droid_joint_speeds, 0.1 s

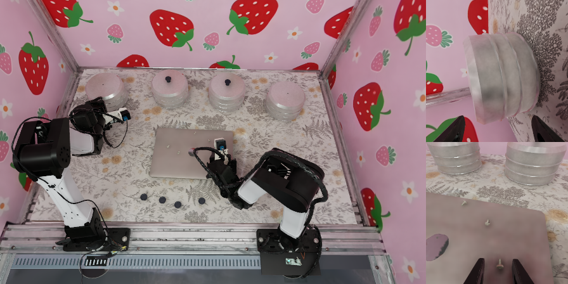R joints 55 103 24 48 39 22, 297 -78 39, 90 17 -40, 18 -98 -2, 31. L joints 8 112 42 49 0 91, 482 374 70, 93 13 -35, -35 -3 -94, 72. Camera -144 -49 891, 50 -1 -87, 0 -100 2

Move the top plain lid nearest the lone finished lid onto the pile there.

[-0.01, -0.01, 0.00, -0.01, -0.01, 0.00, 0.67, 0.02, -0.01, 0.01, -0.01, 0.02, 0.00, 0.22]
